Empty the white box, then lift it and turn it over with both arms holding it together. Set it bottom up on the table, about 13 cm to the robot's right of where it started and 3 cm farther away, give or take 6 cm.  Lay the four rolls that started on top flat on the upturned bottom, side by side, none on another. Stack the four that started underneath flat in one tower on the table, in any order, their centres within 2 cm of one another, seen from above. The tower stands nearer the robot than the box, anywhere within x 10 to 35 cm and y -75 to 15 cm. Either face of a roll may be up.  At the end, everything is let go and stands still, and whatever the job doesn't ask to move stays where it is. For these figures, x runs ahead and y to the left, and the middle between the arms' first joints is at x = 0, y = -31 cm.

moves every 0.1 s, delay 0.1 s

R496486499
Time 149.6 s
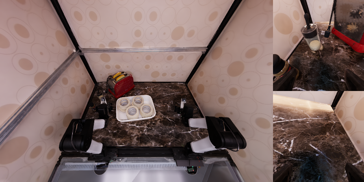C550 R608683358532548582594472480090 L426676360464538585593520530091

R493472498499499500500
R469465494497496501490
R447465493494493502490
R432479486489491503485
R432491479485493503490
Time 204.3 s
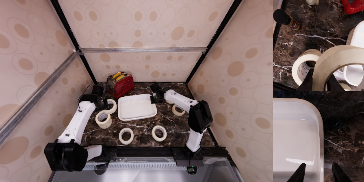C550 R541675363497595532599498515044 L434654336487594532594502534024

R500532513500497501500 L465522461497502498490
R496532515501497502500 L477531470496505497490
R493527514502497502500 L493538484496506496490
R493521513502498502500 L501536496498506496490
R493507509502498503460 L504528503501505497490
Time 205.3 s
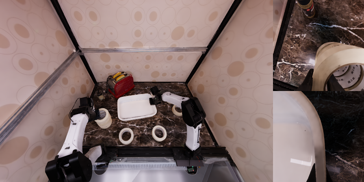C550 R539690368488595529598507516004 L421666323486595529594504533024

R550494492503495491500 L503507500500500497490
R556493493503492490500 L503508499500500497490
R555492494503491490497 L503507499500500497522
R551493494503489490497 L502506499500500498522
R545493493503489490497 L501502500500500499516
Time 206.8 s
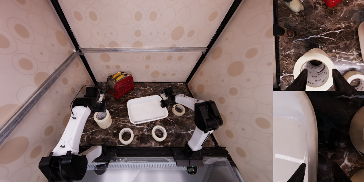C550 R567688363494596529596498527044 L440652334500593536600503493049

R485440515506474502500 L563530550508548505500
R480468514504461501505 L564528552510549505500
R477491512503453500505 L565528552510549504500
R474507514502449500506 L567527551510550504505
R472515516503446500500 L569523553511551503505
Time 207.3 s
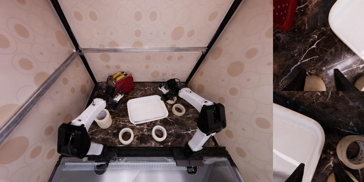C550 R563669369486592536584492554049 L461666347515593534581508442053

R470514519504445502500 L571520554512552502505
R469509520506444503500 L571521552512553502500
R469507520506444504505 L550513534509538501500
R469508517506443504505 L530506516506524500500
R470511513504443503506 L513498502503512500500
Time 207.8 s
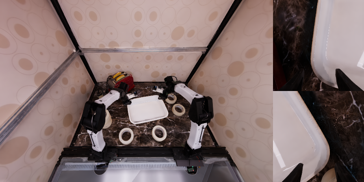C550 R556674379468591525527484595055 L485678366531591528532518407060

R471513509503444503500 L509497502502507499500
R479512500500460504500 L507497502501504499500
R485510490496475504500 L507497502501503499500
R491507484494487505500 L506498502
R491504489495493505500 L505500500
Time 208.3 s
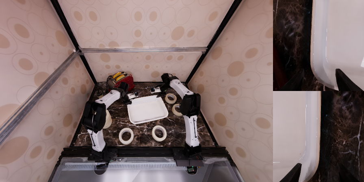C550 R551676385461591512476477594059 L486677367533590529525521406060

R492505493495497505500 L503502499
R491505494495499505500 L501504498
R493505496495500505500 L500504498
R495504498496500504500 L500503499
R497502499498501502500 L499502499
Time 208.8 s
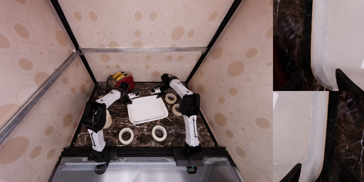C550 R550677383457590507472479594059 L487677367534590529524521405060

hold
hold
hold
R501505503500502500500 L503504505500501500500
R501511506500504500500 L506508511500502500500
R498520507500504500500 L511516517500503500500
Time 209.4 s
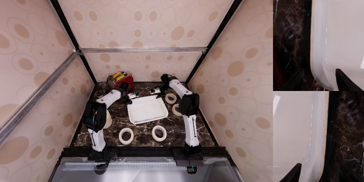C550 R549678383456590507473480594059 L488678368534590528524520405060

R494528507500504500500 L515521519500504500500
R490534507 L517527516500503499500
R489536507 L517529515
R486534506 L515526512
R484531505 L514521513503501499500
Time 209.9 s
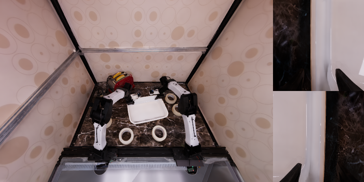C550 R548686385456589508478481596059 L493689373534591524520517404060

R490518504501500499495 L508507511504500498495
R497508503501500499495 L503494509504499498495
R501503502 L499492506503499499500
R501502501 L499493504503499499500
R501502501501500498460 L499493504503499499460
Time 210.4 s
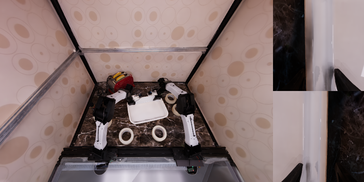C550 R545691385455589508477480595055 L495693374535591524519518404056

R501502501501500498460 L499493504503499499460
R501502501501500498464 L499493504502499499465
R501502504503500498482 L499495502502500500481
R501502507505498498484 L498495505504502500483
R500503510507497498485 L498496508507503501484
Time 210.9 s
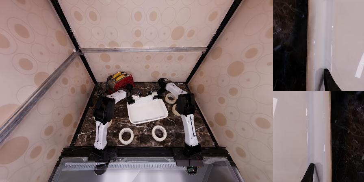C550 R545690383455589504481486597015 L495692373535591522523514404017

R500503510507497498486 L497497508507503501485
R500503511507496498486 L498497508507503501485
R500491512508496498490 L498484509507503501490
R500479513509496499490 L499472510508503502490
R500460516512496499490 L500453512510503502490
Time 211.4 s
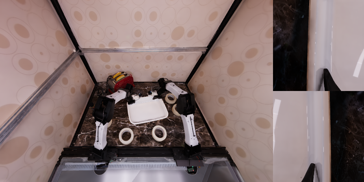C550 R545689382456590503482488598013 L496691373536591521523514404015

R500444520516496500488 L500438515513503503487
R502430523524494501490 L501424519520503504489
R505422519527494501491 L502416519526504505492
R507418512530494501491 L505412515531505506494
R508417508532494502492 L508410509532505508494
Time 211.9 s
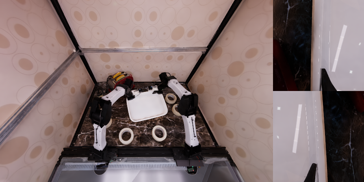C550 R544671389452586518483470594009 L494673378531588535525528407008

R509426506534495503492 L508418508534505509494
R509435508536495503492 L508427508535504510494
R507446510536494503492 L507438508536504511494
R506451513537494503492 L506443509536503512494
R506454514539494503492 L506446510538502513494
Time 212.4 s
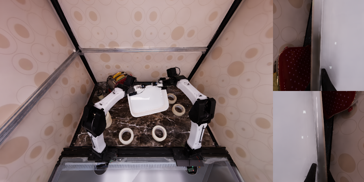C550 R547650391447572545487441579009 L498652380526573563522559422008

R506454514541495503492 L507447510539503513494
R506453514543496503492 L507448509540503514494
R505452514545496503492 L507447508541502514494
R506452513546497503492 L507448506541502514494
R505451511547498503492 L508449505541502515494
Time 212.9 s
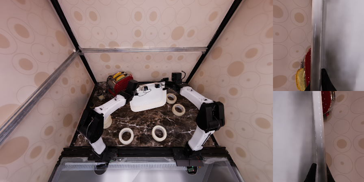C550 R549644394439544567494414551009 L500644384518544588514588454008

R505456509548499503492 L508455503542502515494
R506461507549500503492 L509461501542502515494
R507466506539501501492 L510467500533502512494
R507471506529501498492 L510473500522502510494
R505475504520502497492 L508476499513502509494
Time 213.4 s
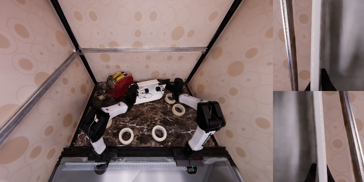C550 R550639397436509576503401515009 L500639386514508599505599491008

R504480502515502496492 L507481498508503508494
R504487502512502495492 L508488497505503507494
R504491502510502494492 L508492497503503506494
R504493502509502494492 L508495497502503506494
R504496501508502494492 L507497498501503506494
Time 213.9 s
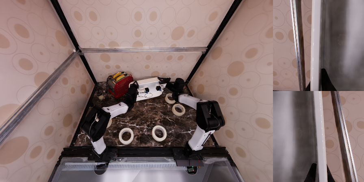C550 R550634397435501576505400506009 L501634386513500599503600500008

R503498501507502494492 L507499498500503506494
R503499501506502494492 L506501498500503505494
R502499502505502494492 L506501498499503505494
R502499502504502495492 L506502499499503504494
R502499501504501495491 L505503499499503504494
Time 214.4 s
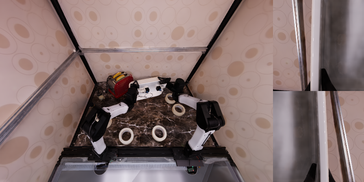C550 R550634397435500576503400502009 L501633386513498599502600502008

R502499501503501496491 L505503499498503504494
R501499501503501497491 L505504499498503503494
R501499501502501497491 L505504499498503503494
R501499501502501497491 L504504498499502503494
R501499501502501497491 L504504498499502503494
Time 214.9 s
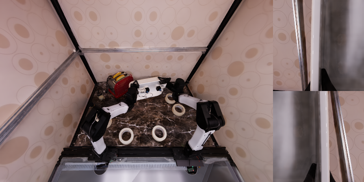C550 R550634397436500577503400502010 L501632386514498599501600502008

R501499501503501497491 L504504498499502503494
R501499501503501497491 L504504498499502503494
R501499501503501497491 L504504499499502503494
R501499501503501497491 L503504499499502503494
R501501501507501498491 L504506499504502504494
R502504501512501499491 L504508498508502505494
R502509501519501501491 L505513498515502507494
R502517501522501503491 L505521499519501508494
R504527495521501502491 L506532493518501508494
R505529487519501502491 L507534486517501507494
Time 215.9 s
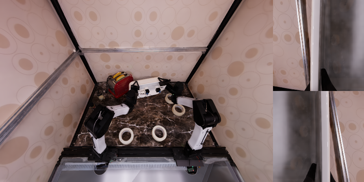C550 R551638398436488576506401489010 L502636386514488598497599513008

R504519483515501500509 L506526481513501506514
R504517483510500499500 L506522481509500505500
R505522478499500498514 L505523476499499499506
R505528471488498500506 L489522476491493484500
R507532459477496503512 L477525471484488476509
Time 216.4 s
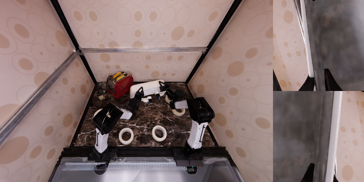C550 R553643394439476575499405468016 L512644378530480593476593527020

R506528450471494507507 L472524467479484472511
R507529443465493508527 L471522462475480468528
R508528440463493509522 L470517461474477465522
R506536443461494510536 L468524467473474465535
R503543448462495511525 L465534475472471466525
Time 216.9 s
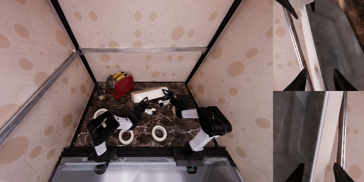C550 R561654373441501581483402489055 L521656353539506592473596505056

R499554455463495512528 L463545484475470468529
R498561459465496513516 L462551489478469470517
R497560464470497514509 L463550494484469471508
R495555468475497516500 L467548499488469472500
R494547474479498517500 L468544503493469473500
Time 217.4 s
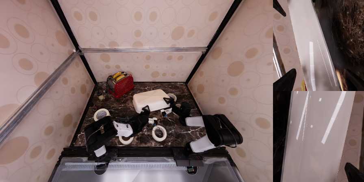C550 R565675358444528578476404517089 L522675338535532588476594475090

R493535478484498518500 L469534506497469473500
R492515483490499519500 L471516510501470471500
R491504486493499519500 L473502514504470470500
R491498485493499519500 L473498513504471472500
R492499483490499519500 L472498511503472474500
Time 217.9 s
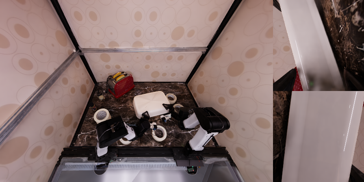C550 R567689353444534576474406523090 L522688333532538587478592468090

R495498474488499519500 L473498501502473476500
R498498466487499520500 L474497492502474476500
R502496460486499520500 L471496486502474477500
R504495459486499520500 L468494484501473478500
R501493466486498519500 L464492491500473478500
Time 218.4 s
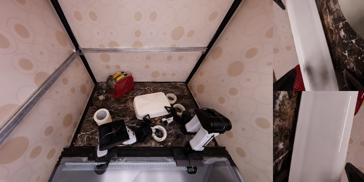C550 R571689345445532577475406521090 L524688325533536587481593469090

R497491472485497519500 L463490499499472479500
R491492480486496519500 L463490510501471478500
R488497483485497520500 L465490516502471478500
R486504484483497521500 L468489520504472477500
R486504485483497521500 L470489520504473477500
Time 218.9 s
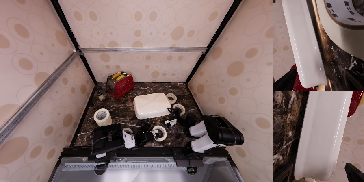C550 R574685341446532578473406520090 L523689318532540586479591465090

R486502487484498521500 L471489520505473477500
R486500487485498521500 L471489520505473477500
R487499489486499520500 L473489518505475478500
R490498491487500519500 L477489517504477479500
R493499494488502517500 L482489515504479481500
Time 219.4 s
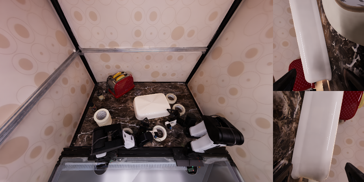C550 R573686338442533574476406523090 L520688318528539588484592464090

R496499497489503514500 L485489513504481481500
R498500499490504512500 L488489511504483482500
R500501500491504510500 L491489509503486484500
R501501501492504508500 L493490506502489486500
R501501501494503506500 L495492504501492488500
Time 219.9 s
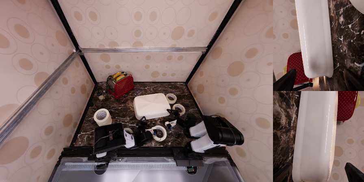C550 R571686337438532572485405529090 L517688321521534592495594466090

R501501501495503504500 L498494503501494490500
R501501501497502503500 L499496501500496493500
R501501501498501502500 L500498500500498495500
hold
hold
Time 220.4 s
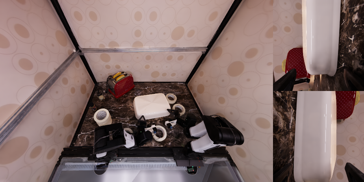C550 R571686337438532572490406533090 L516686322518531593506594467090

hold
hold
R512480501490500496500 L491480493489501498500
R523459500480500493500 L482460487478501495500
R526446499478507498500 L491448486474500493500
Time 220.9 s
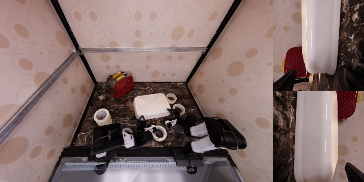C550 R573682339439533572489406533090 L514683322518535592508593464090

R521463487468512505500 L502454487473499495500
R522496480459524515491 L515502482464498501486
R527515484459536521491 L517538477456498505486
R532533491460545524489 L520553474451497503482
R537535499463550524493 L522552472450495499489
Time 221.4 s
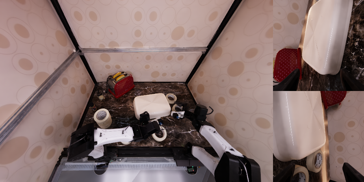C550 R581665341452545576507416554080 L524665320523559578526573437074

R540529503467552523490 L525543470450494495485
R541523506470553522494 L530537469450494492490
R542518508473554521491 L532534468450494491485
R542512510475554520493 L533533467450494491489
R541511509476554519490 L521524470462496495494
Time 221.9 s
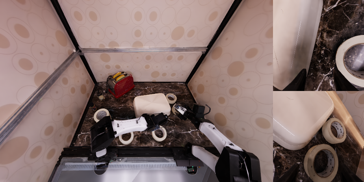C550 R593675342483567572564452560065 L538677315527589538538527412049

R540512507475554519493 L508515474475499498500
R539513504475554519491 L498506479485501500500
R538514502475554519494 L497502485491502501500
R538515499474554518490 L497502489493502501500
R538515497474554518493 L497501491495502502500
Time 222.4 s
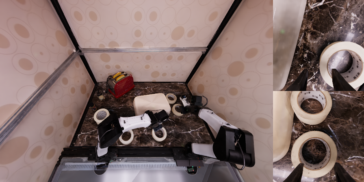C550 R605679349502586551598487517050 L542682310529594518543504410046

R527510493481539512500 L497500494496502501500
R515506488488523506500 L498500496
R505502486493511502500
R503499490496505500500
R504498495498503498500
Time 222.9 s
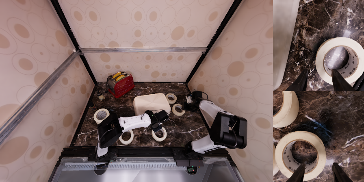C550 R612682350505594533598501480045 L541682308529595513542500409046

R504497497498502498500
R504496498
R503496500
R502497501
R501498501
